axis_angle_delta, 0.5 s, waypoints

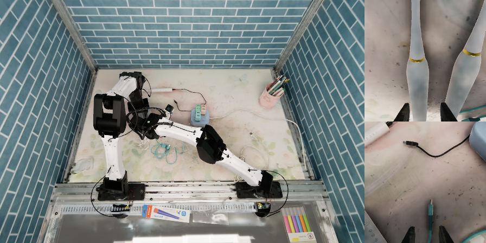R 334 119 52, 67 -26 -70, -51 -84 -17, 26. L 373 242 46, -17 -6 -98, 26 -97 1, 34. Camera -157 50 930, 49 -2 -87, -2 -100 1

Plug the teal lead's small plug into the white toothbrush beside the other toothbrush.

right position: -0.2 -0.2 -0.8; rotation: -0.55 0.78 0.30 1.6; gripper: 2.7
left position: -0.4 0.4 0.7; rotation: 0.65 -0.59 -0.48 0.9; gripper: 3.4
